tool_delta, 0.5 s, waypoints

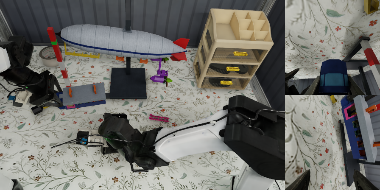R -88 612 358, -49 53 69, 10 -75 65, 70. L -250 583 445, 46 87 14, -21 -5 98, 42. Camera 696, 4 78 63, 100 -5 0

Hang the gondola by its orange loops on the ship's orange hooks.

R537526541453501469499 L510498506503504495489
